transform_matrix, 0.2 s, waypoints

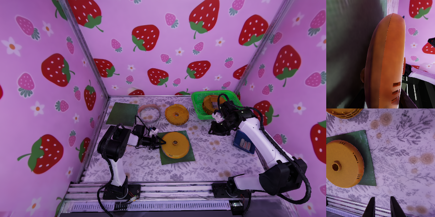R 266 -213 187, 19 29 -94, -2 -96 -30, 20. L 265 74 43, -6 -96 -28, 2 -28 96, 45. Camera -118 77 874, 64 -1 -77, -1 -100 0
right matrix: 0.982 -0.016 0.188 0.266 -0.070 -0.955 0.288 -0.213 0.175 -0.296 -0.939 0.187; gripper: 0.020
left matrix: 0.998 0.016 -0.056 0.265 -0.049 -0.279 -0.959 0.074 -0.031 0.960 -0.277 0.043; gripper: 0.045

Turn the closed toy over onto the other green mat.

right matrix: 0.982 -0.016 0.187 0.266 -0.070 -0.955 0.288 -0.213 0.174 -0.296 -0.939 0.187
left matrix: 0.999 0.006 0.037 0.267 0.038 -0.180 -0.983 0.073 0.000 0.984 -0.180 0.106; gripper: 0.000
